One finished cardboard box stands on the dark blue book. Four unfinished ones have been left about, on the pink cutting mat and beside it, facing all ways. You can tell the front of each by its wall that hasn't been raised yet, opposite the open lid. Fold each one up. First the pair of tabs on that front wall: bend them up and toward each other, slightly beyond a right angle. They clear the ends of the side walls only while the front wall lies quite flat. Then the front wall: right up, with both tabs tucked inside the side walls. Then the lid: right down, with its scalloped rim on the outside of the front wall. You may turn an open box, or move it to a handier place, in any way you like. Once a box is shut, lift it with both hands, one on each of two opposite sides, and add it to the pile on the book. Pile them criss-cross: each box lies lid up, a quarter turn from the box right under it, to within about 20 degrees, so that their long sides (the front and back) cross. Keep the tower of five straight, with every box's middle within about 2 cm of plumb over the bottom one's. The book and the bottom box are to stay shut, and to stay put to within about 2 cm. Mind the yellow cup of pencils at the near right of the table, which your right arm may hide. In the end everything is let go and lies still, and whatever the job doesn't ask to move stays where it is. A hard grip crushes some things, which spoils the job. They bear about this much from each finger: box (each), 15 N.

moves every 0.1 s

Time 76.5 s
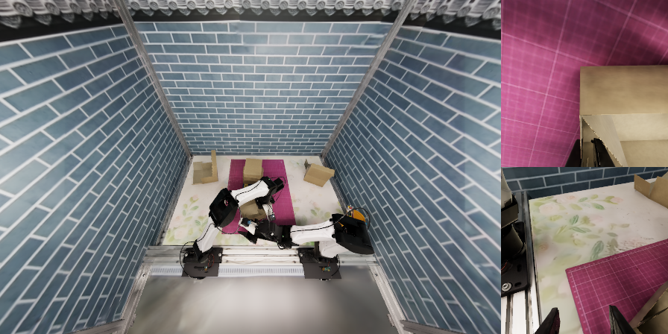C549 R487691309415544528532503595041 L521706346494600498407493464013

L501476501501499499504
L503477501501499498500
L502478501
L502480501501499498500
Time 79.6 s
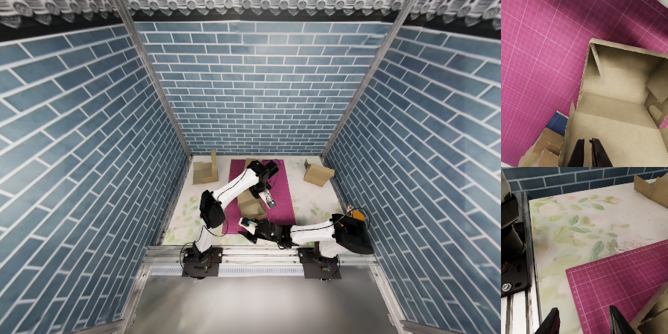C549 R487691309415544528532503595041 L516676349508600500417507445005

L478466504498488492500
L476468511498488491500
L475470516498488490500
L477477516497489490500
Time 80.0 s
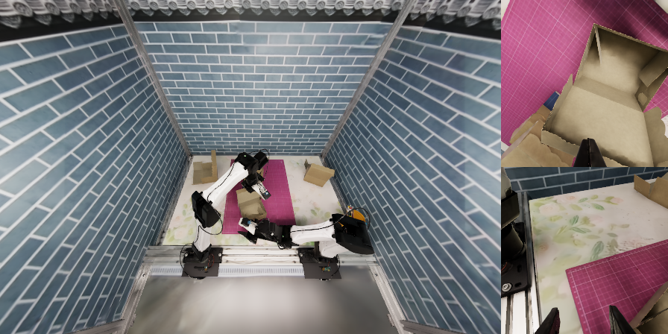C549 R487691309415544528532503595041 L508667354517599500426513434002

L477487522497492491500
L480495526497494491500
L482500530497496491500
L486511533497499491500
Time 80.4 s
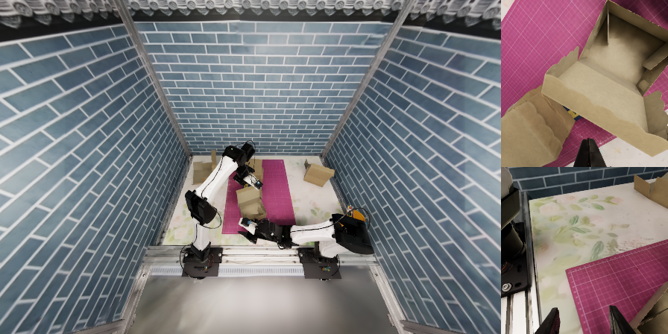C549 R487691309415544528532503595041 L499663362526597500435517426002

L491522535495501492500
L494530535494503493500
R512507498499495494500 L500538533493503493500
R525514496498490488500 L504541530494502492500
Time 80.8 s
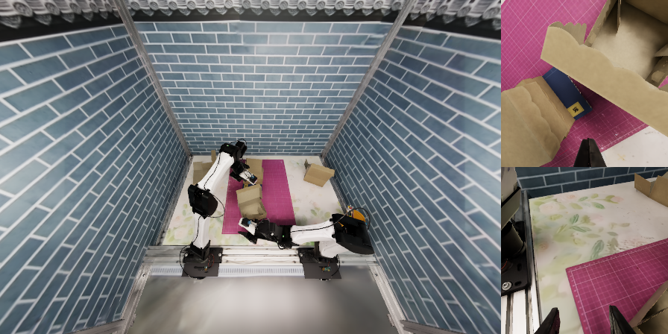C549 R488692309415546526531503595041 L495671372531595494438515423002

R527514495498489487500 L506533522495502493500
R534505497498487487500 L515521501495497490500
R539499495498484487500 L522511483495491488500
R536500495498486488500 L521504479496490489500
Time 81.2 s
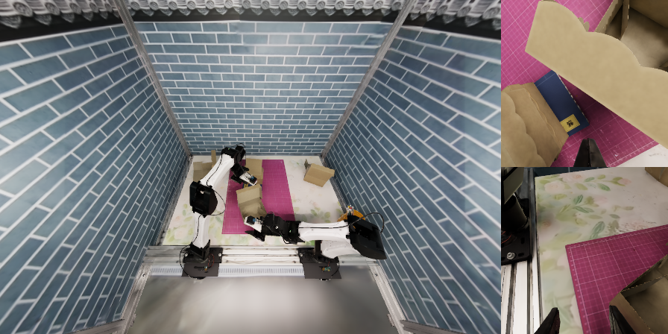C549 R498691310418554518523503597041 L496680370537592487443511419002

R535498492498486489515 L524490476500488486500
R534501490497486489515 L526486474501487484500
R535497491497486491509 L524493468498486484500
R538488493498485493500 L525501469497485483500
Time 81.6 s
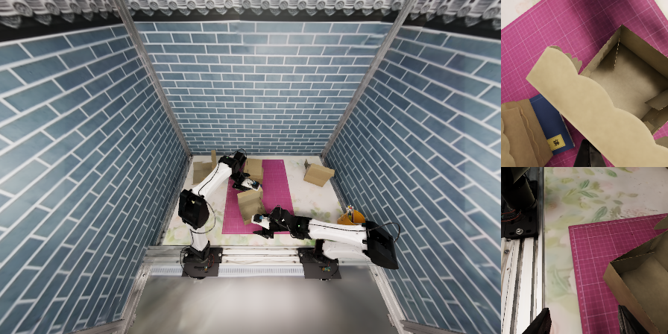C549 R508690310421560510515503599055 L501678358548587490455515412002

R540483491498483495500 L526509471496485482500
R532485489498485496500 L522509481497488485500
R534485489498484497500 L522513487498488484500
R538487490498483497500 L522517489499488482500
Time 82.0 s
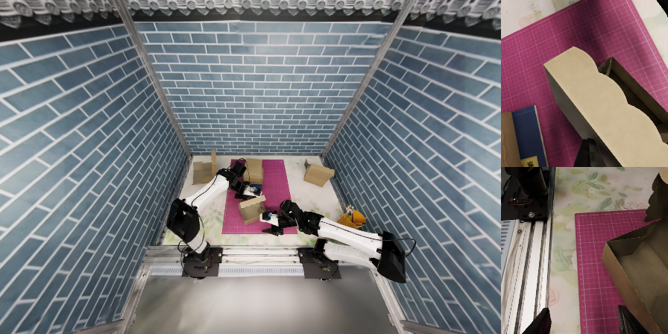C549 R519686311422563502506504600055 L505683348559581492468514406002

R531489492498485498500 L517516491499490485500
R528490497498486499500 L516518495499490484500
R527494502497485500500 L516520500500489481500
R527497515498487502500 L509525499498488482500
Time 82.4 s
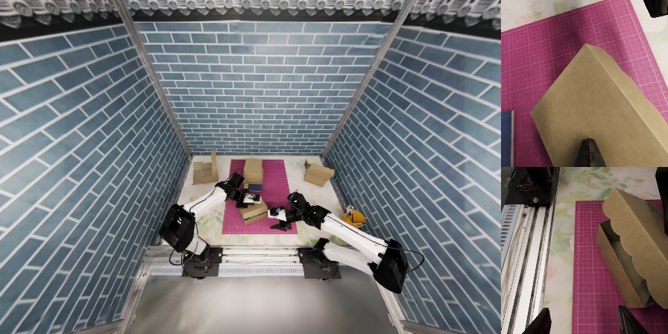C549 R529685316424565497501505600055 L507693342567574495481510402002

R524499522498488503500 L504522503497488483500
R514497510499487505500 L506506511500491485500
R509497512500488507500 L505500511502493488500
R507498517500489508500 L504499508502495490500
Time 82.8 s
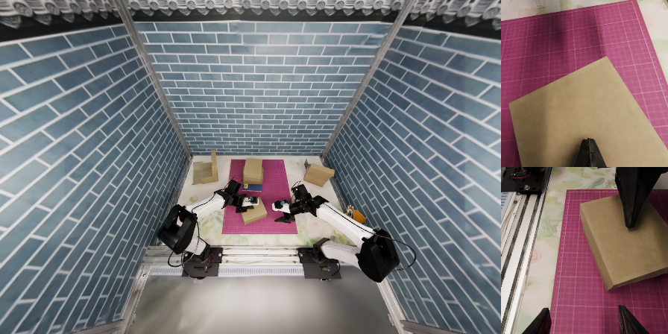C549 R535688325424564492495506600055 L507699341574567498491506401002

R505498518500491508500 L502502503502497493500
R505503522500492508500 L500504501500498496500
R503504522500491510500 L499504499500500498500
R502503520500493509500 L498505499
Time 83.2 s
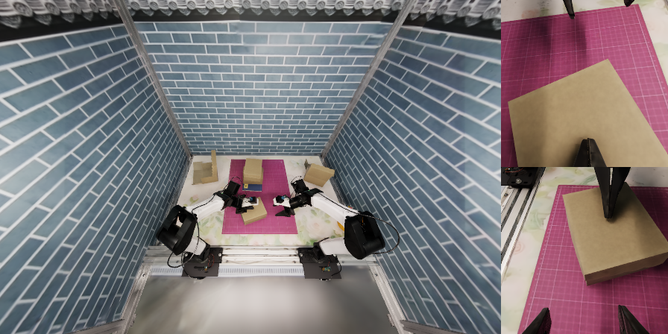C549 R538693334422562489491507599055 L507700341576565498493505400002

R500506522500492510500 L498494497499500500500
R496507523502491512500 L498482496498500500500
R495506522502492512500 L498478497
R492510521502492512500 L489476492501499497500
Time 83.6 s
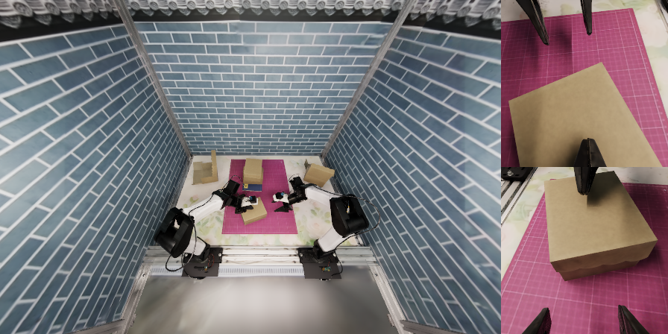C549 R538700342420558485485505599055 L506696339575566497493503400002

R488512521503491513500 L479481483502499494500
R488509520503491512500 L477489481502499494500
R484512514501490512500 L471497481505499491500
R479511508500489512500 L467502485508500488500
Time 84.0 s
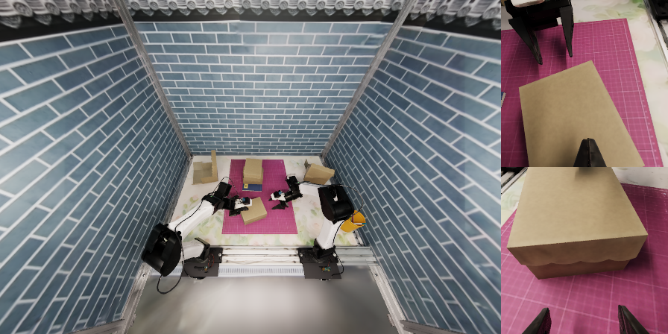C549 R535708350417553480477500597055 L497691335580561503499506400002

R478510505499490511500 L467504488509500488500
R481509498496492508500 L472507498512498486500
R485507494494493506500 L475513506513496485500
R489503495493495505500 L478516509513496486500
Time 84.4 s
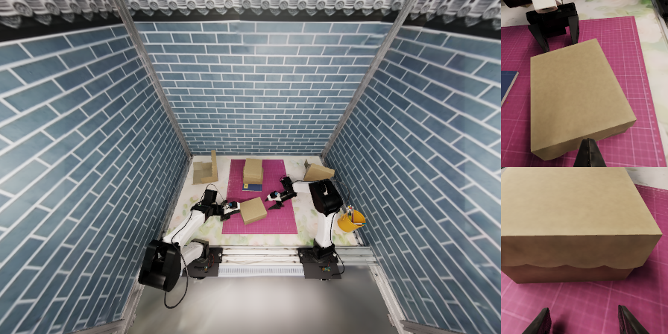C549 R530715351417550474469499595055 L485696334585551513510510401002

R493499495493497505500 L488520511508497488500
R497494493493498504500 L497522512504499489500
R498491493494499504500 L500527510500499491500
R498491493494499504500 L500525510499498492500
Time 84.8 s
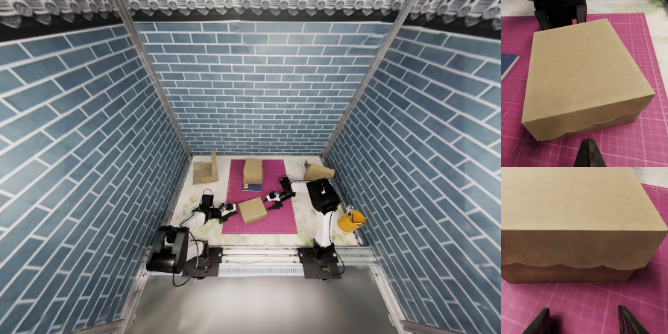C549 R529716351417550473468499595055 L483706335588545515515504401002

R498492493494499504500 L501510509503499494500
R498492493494499504500 L502507506503500495500
R499493494494499503500 L502507502502500497500
R500495495495499502500 L501513497498500498500
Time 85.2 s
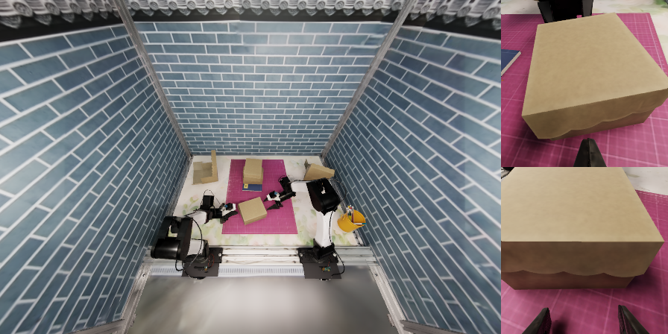C549 R528714351416546471467500595055 L483709337589542516516503401002

R500498496496500501500 L501513495497501498500
R501500496497500500500 L501512496497501498500
R501501498 L501511496
R501502499 L501510496498501499500
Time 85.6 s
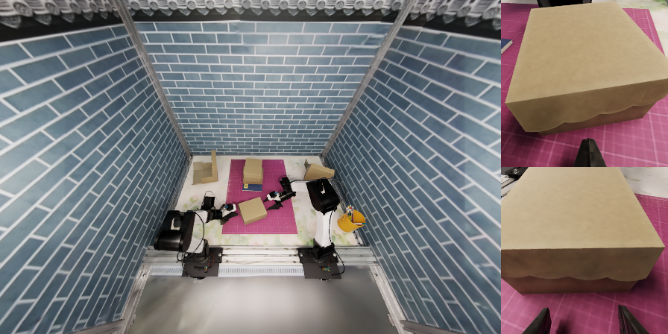C549 R528713350416544469467503594055 L483712336589543514516498401002

R501502499 L501510495498501499500
L501508495
L501506496
L501504496
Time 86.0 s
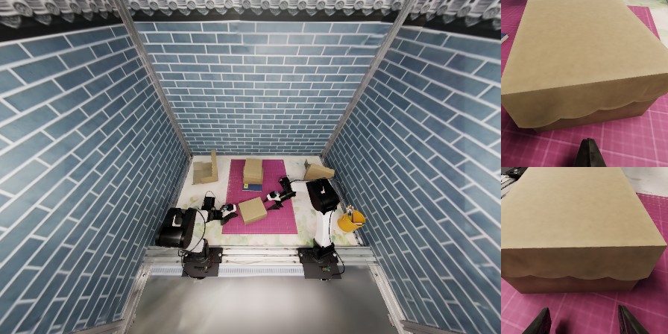C549 R528713350416544469467503594055 L483714336589543513516496401002

L501503497
L501504496
L501504496
L501503496
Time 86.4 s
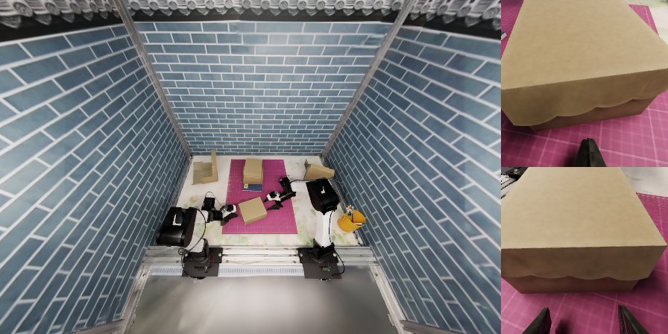C549 R528713350416544469467503594055 L483715335589543513516496401002

hold
hold
hold
hold
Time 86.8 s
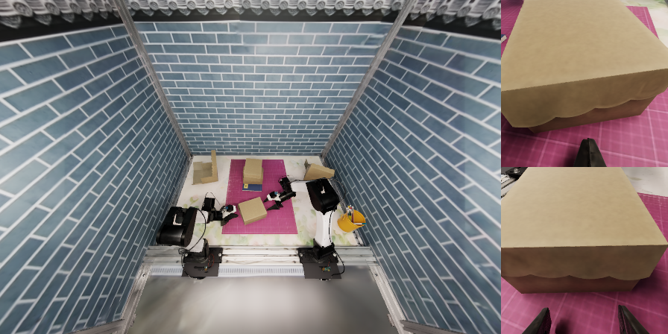C549 R528713350416544469467503594055 L483715335590542513516497401002

hold
R495499495501501500500 L507499501501498500500
R489497488501501501500 L514497503502496500500
R485495487 L517499503501497501500
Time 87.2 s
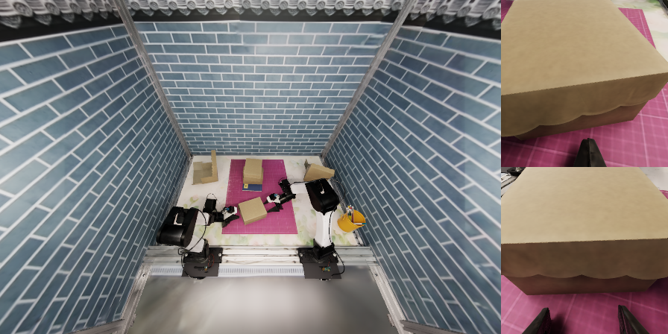C549 R528716346416544468467505594055 L486715333591541511514495401002

R482489493503500502500 L515500509500496502500
R485487501504500502500 L509500514501496502500
R489489502503501502500 L505502511501496502500
R492489500501500502500 L503499511502497502500
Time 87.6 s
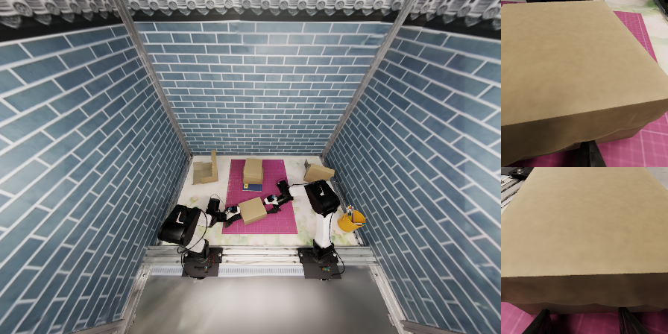C549 R525715344416545468467505594055 L490715333591541510514493401002

R491487498501499504500 L504496511504499501500
R491483496500498504500 L504491510504500501500
R490479493498497504500 L504486509503500501500
R489470495498498504500 L505477511503500500500
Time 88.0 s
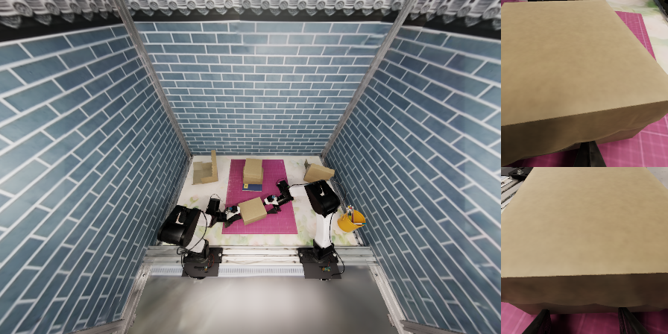C549 R525715343416545468467506594055 L490715332591541510514491401002

R487461498499498505500 L505469513504499499500
R491454507500503507500 L507461525506495497500
R496451514501507508500 L508455536507491496500
R497443517500511510500 L509446543508488493500
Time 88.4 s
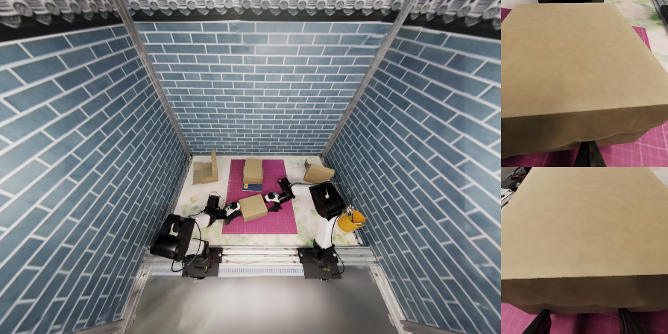C549 R525707346415545472473507596055 L490707337591540515520491402002

R497437517500513511500 L508440544507487492500
R496433515499513512500 L507436542507486491500
R494431515499513512500 L506434540507486491500
R493432517500513511500 L504433540507485491500
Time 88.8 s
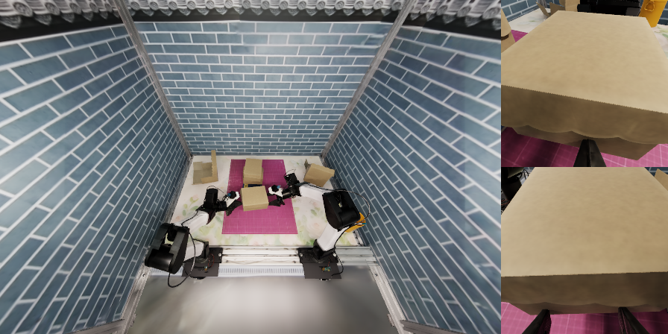C549 R527693351410541487489506599055 L491692348590533529532493406001

R493434519501513510500 L503434539507485491500
R493432523503512510500 L504436542507484491500
R493430526505511510500 L504437543507484492500
R494438530505510509500 L505442545508485493500
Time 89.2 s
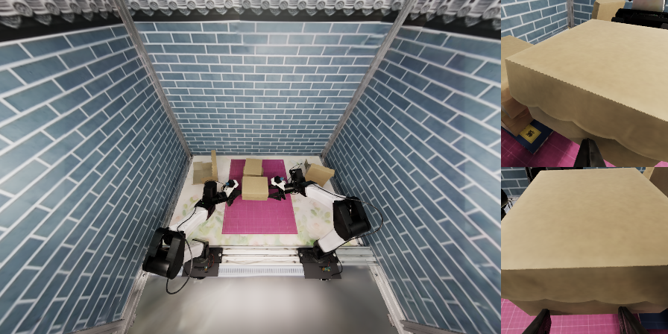C549 R527678357407536500503508600055 L491677359587526543546493411001

R494443533506508508500 L505447546509486493500
R494453529506506507500 L506458539507489494500
R494460531507504506500 L506464539507490495500
R494466535507503506500 L506464542508491495500
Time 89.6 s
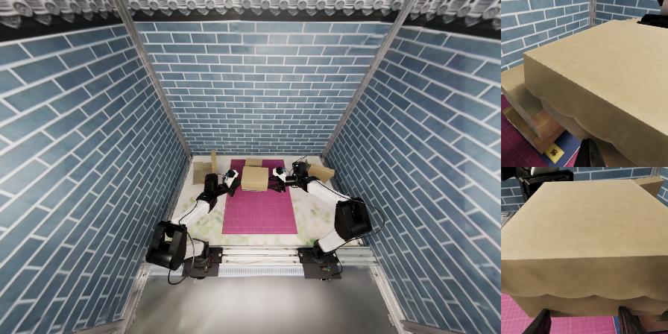C549 R527668366406533508511507599055 L492670371582522553555493417001

R494471534506503505500 L507464540509492495500
R495477536506502505500 L506466542510493495500
R495479537506501505500 L505468544510493495500
R494480536506501505500 L504470542511493496500
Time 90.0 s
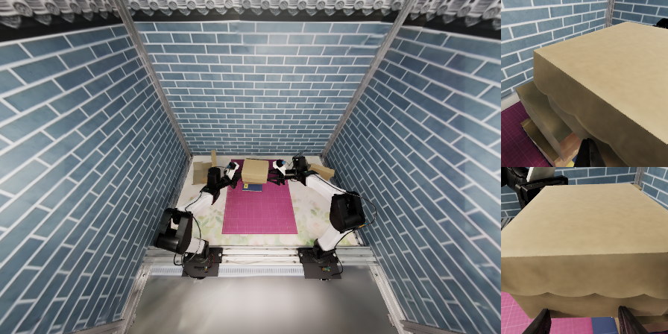C549 R527666377406531512515507599055 L492668384578520559561493421001

R493483537506500505500 L502474543510494496500
R493485538506500505500 L500476544510494496500
R493485537507499505500 L500477543510494496500
R493489538507499505500 L500481544509495497500
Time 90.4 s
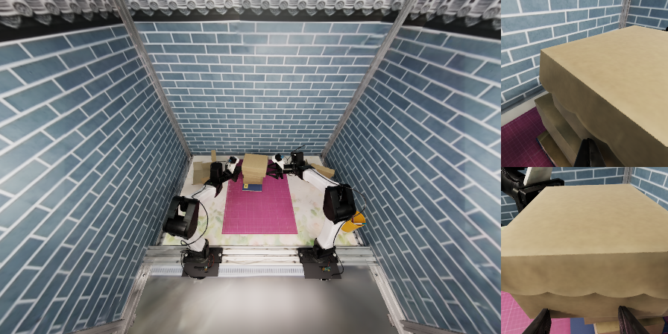C549 R527667389406530514517507598055 L492669396576518563565493424001

R493492539506499505500 L499484545509495497500
R493491535506499505500 L499484542509495497500
R493492531507499504500 L499485537509495497500
R492490528507499504500 L499484534509496498500
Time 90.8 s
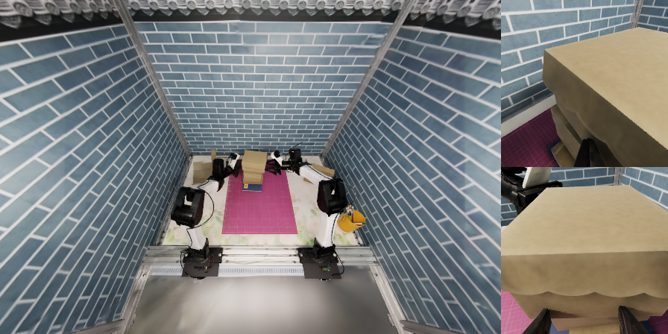C549 R526670399405528516518507598055 L492672407574517565567493426001

R493498520507498504500 L498492525508496498500
R495508511506498503500 L498503515507496498500
R496512504504498503500 L498507508506496499500
R497513501503498502500 L497509506505496499500
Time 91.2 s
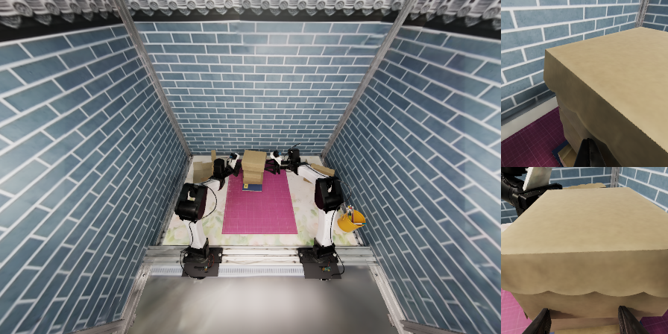C549 R526674402405528516518506598055 L492676410573516566567494426001

R498511502503499502500 L496506507504496499500
R499509503503499502500 L494502508504495499500
R502504501503499502500 L491499508504496500500
R504500500503498501500 L488497507503496500500
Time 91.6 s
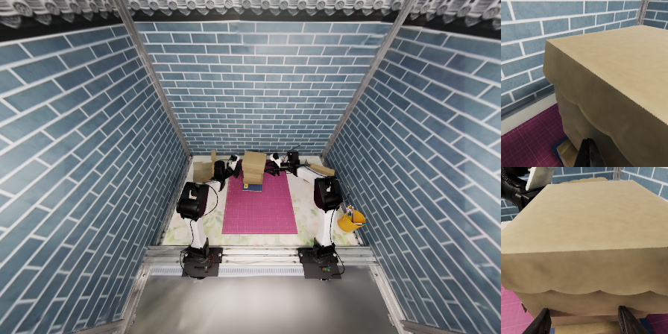C549 R526678401405527515517507598055 L492679410573516566567494426001

R509495496503498501500 L486495506503498500500
R512492494502497501500 L484494505503499500500
R512491495 L485494505
R512487498503499501500 L487491505503498501500
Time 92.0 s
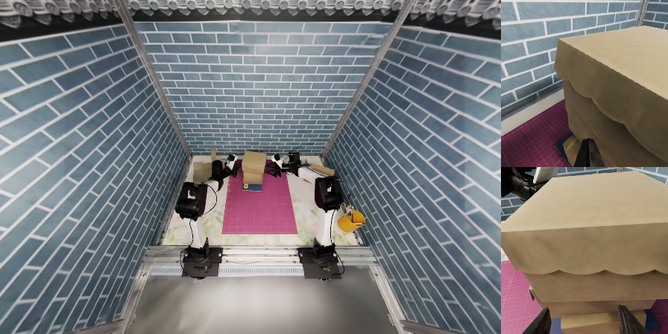C549 R528679400405528512516510598055 L488679410574515565567493426001

R509483500505500501500 L488489505503498501500
R507480501506500501500 L487487506504497501500
R507478502507500501500 L486484508504496501500
R507476503508500502500 L487482508505496501500
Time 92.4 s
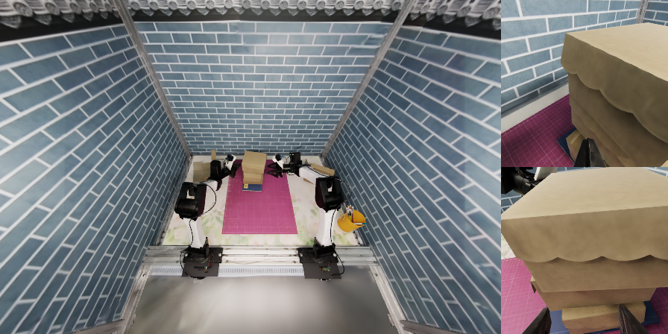C549 R530680400405528512516511598055 L486680410574516565566492426001

R508474504508500502500 L488479508506496501500
R508472504509500502500 L487476509507496501500
R506473504509500501500 L489475509507496501500
R504472504509500501500 L491475508507496501500
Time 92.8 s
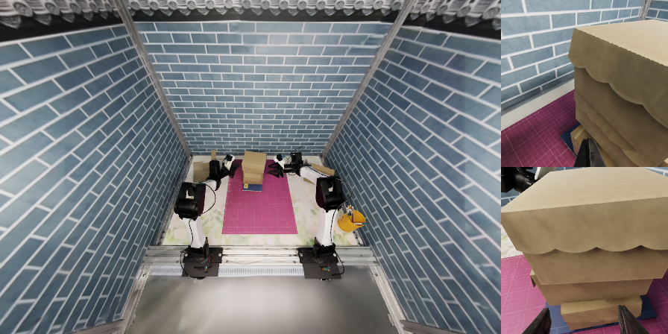C549 R532680400405528513517512598055 L484681411574517565567491426001

R502471503509500502500 L493474508508496501500
R501471504510500502500 L494474508508497501500
R501471504510500502500 L494473508508497501500
R501471504510500502500 L494473508508496501500
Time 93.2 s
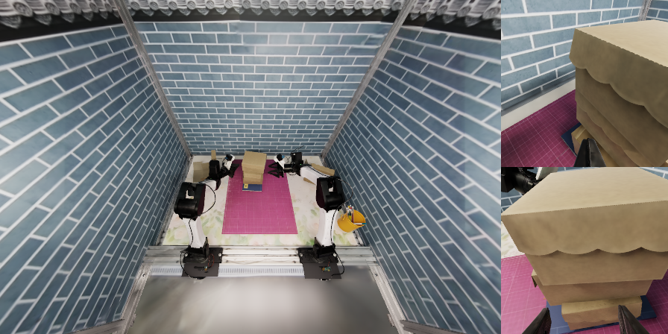C549 R532679400405528513517511598055 L484679411574517565567492426001

R501474504509500502500 L494475507507496501500
R501480504507500501500 L495482505505497500500
R501491503503500501500 L496492504503497500500
L497501503
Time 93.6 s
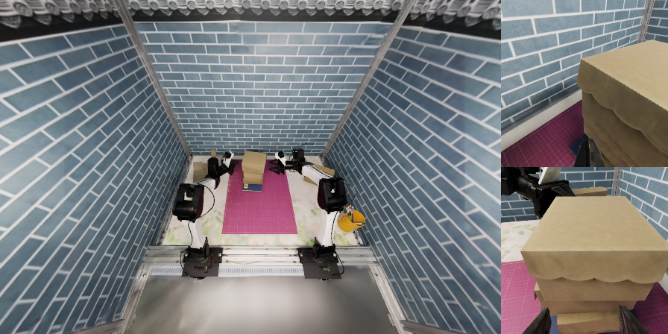C549 R532672401404525515516503599055 L483673412572513568569496427001

R500505500 L499503502
R500505500 L500503500
R500505500 L501503500
R500505500 L501503499
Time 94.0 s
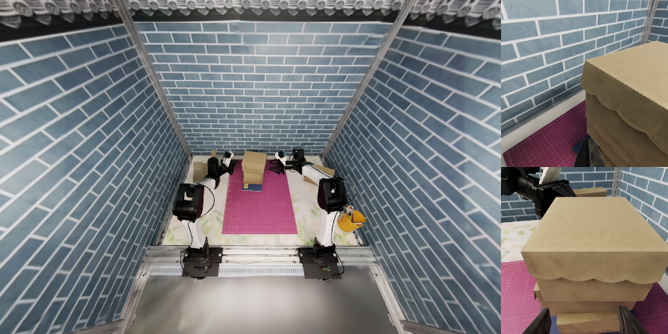C549 R532672401404525515516503599055 L482673413571513569570497428001

R500505500 L501504499
R500505500 L501505499
R500505500 L501506499
R500505500 L501506499
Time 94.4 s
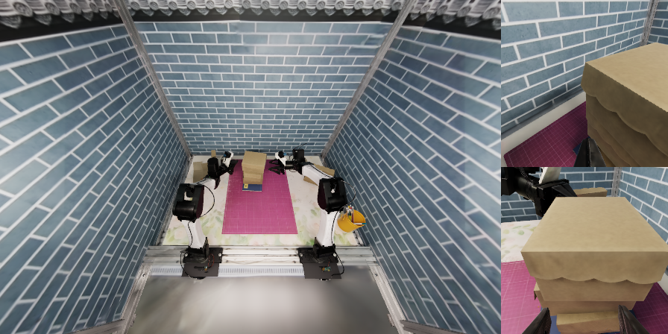C549 R532672401404525515516503599055 L482672413571512569570498428001

R500505500 L501506499
R508506509494505497491 L499511484496504502500
R516506517489510495491 L497515470495507503500
R517506520489512494494 L497513467495507503500
R521507523487514494500 L497501462498508503500
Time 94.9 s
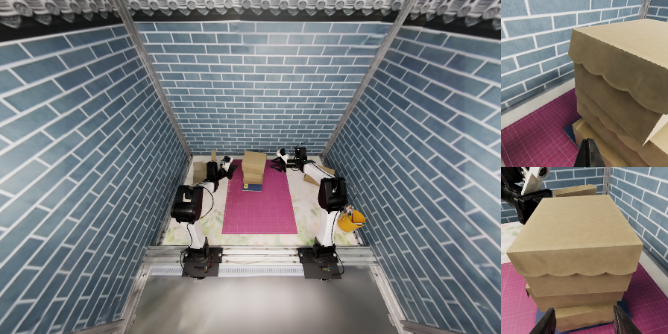C549 R536671405406528520523507597047 L481679406573518566568494426001

R521510523485515493500 L499494459500509503500
R523511525484516493500 L499496452499510503500
R518511519487512494500 L499497465499508502500
R520510517487512494500 L501501464499508502500
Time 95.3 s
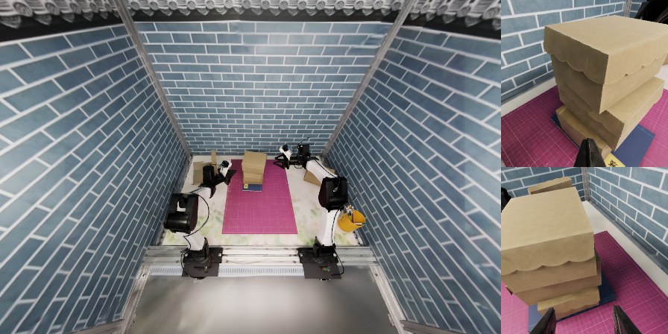C549 R542670411411535528535515593047 L480678394577520561563496422001

R521509517487513494500 L503504461498508502500
R524507520487516493500 L503507452496509503500
R527507519487516493500 L506503451497510503500
R528508518486516493500 L509502451498511502500
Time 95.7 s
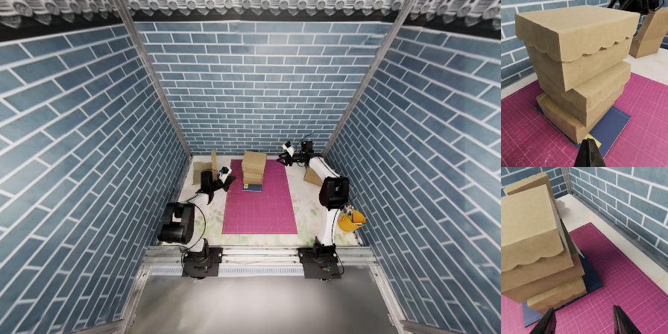C549 R548668416416542535547521586047 L481679382580523556558495419001

R528509517486516493500 L512506450497512502500
R521512512488513495500 L511508462496510502500
R522513511488513495500 L511508461496510502540
R524512511488513494500 L513508458496511502540
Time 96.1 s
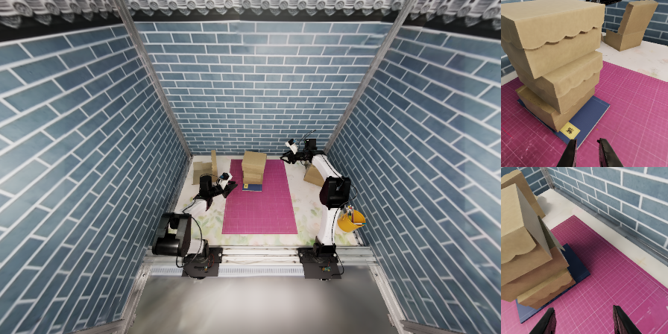C549 R555668420423549540557526578047 L482681371583525550553495415031

R528509514488515494500 L515510449495513503540
R522508510491512495500 L513506462496511502540
R523511508490512495500 L513506461496512503540
R524513508489513494500 L514509458495513503524
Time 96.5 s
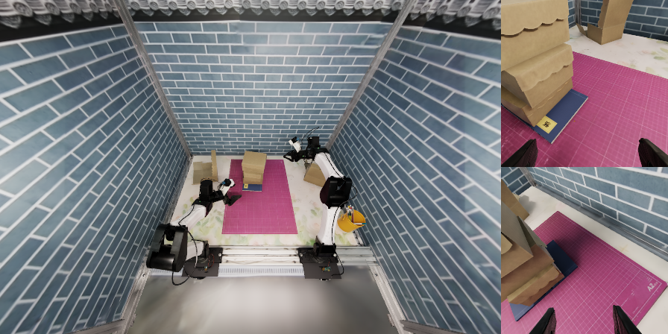C549 R561668424429555545566529569047 L486682360586529542545495411088

R528510510489514494500 L516510449494514504509
R524510508491512495500 L513507459495512503500
R526512507490513494500 L512503459495513504500
R528514506489514494500 L512501456495515504500
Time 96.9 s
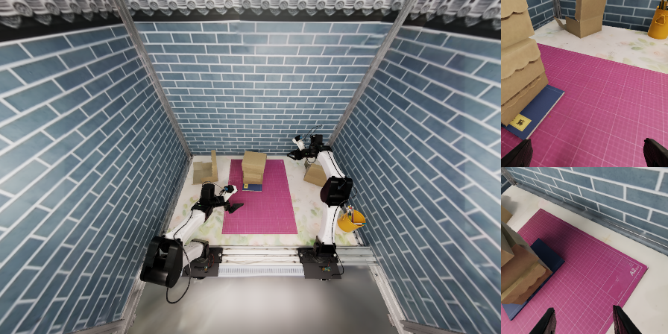C549 R568668426437561548574530560047 L489683349589533533536496407093

R531513508489515493500 L514498450495517505500
R538514508489517493500 L515494447497518504500
R542516507488519492500 L514493447497518504500
R538516505489517493500 L511492456497516503500
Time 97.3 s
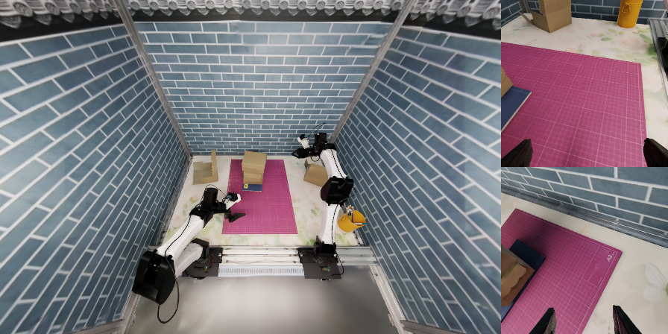C549 R578669429448568552584530546047 L493682334591538518521496402093

R540517505489518493500 L514493466498513503500
R543518505490519492500 L518495473499511502500
R538517505491517493500 L517495480499508502500
R542519504492517493500 L509494490500504501500
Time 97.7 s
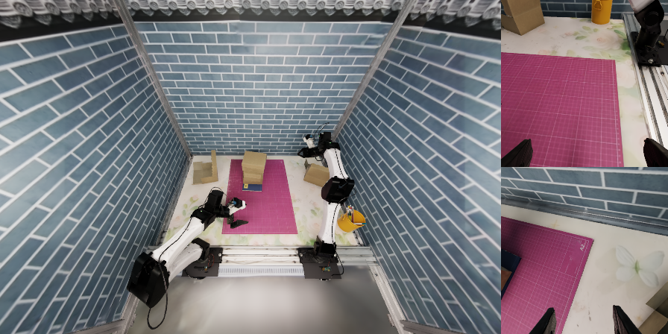C549 R589671431460574554591527530047 L499682326591540506508496400093

R544519504492518493500 L502494498
R541519503493517493500 L500493500
R544519503493518493500 L500493500
R546520501493519493500 L500493500
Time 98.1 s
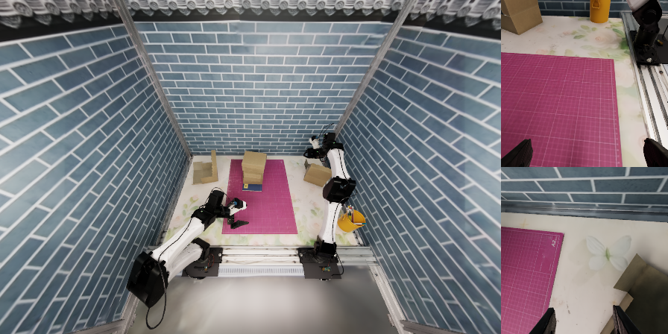C549 R601675432472579555596524515047 L499682325591541506508497400093

R543519501493518494500 L500493500
R545523498492518494500 L500493500
R545525495491518494500 L500495499
R542526493491517494500 L500498499
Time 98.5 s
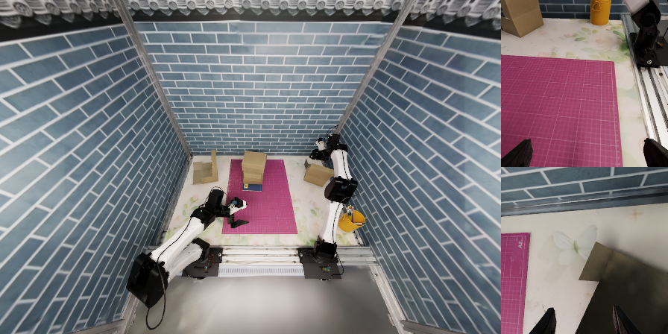C549 R614680432484583553598520498047 L499680326591540506508497400093

R541528489490518494500
R540530485489518494500
R537533483487517495500
R537532479487517495500
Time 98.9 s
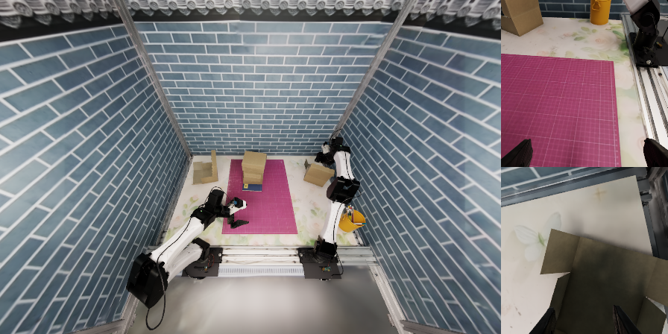C549 R625686428495588547597515481047 L499680325591540506508496400093

R537530477487517495500
R533529476487516495500
R529525476487515496500
R523522477488513496500
